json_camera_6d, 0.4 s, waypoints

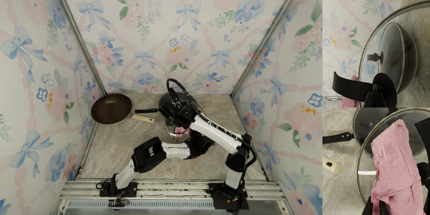R 73 66 777, -2 4 100, 100 1 1, 8. L 199 101 834, -5 -69 73, 8 72 69, 6. Camera 882, 1 -63 -77
{"right": {"position": [0.073, 0.066, 0.777], "rotation": [0.013, -0.999, 0.038, 1.000, 0.014, 0.015], "gripper": 0.008}, "left": {"position": [0.199, 0.101, 0.834], "rotation": [0.995, -0.093, -0.025, 0.084, 0.721, 0.687], "gripper": 0.006}}

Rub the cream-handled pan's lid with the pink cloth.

{"right": {"position": [0.074, 0.069, 0.778], "rotation": [0.006, -0.999, 0.052, 1.000, 0.006, 0.010], "gripper": 0.000}, "left": {"position": [0.200, 0.101, 0.831], "rotation": [0.996, -0.090, -0.027, 0.084, 0.722, 0.687], "gripper": 0.000}}
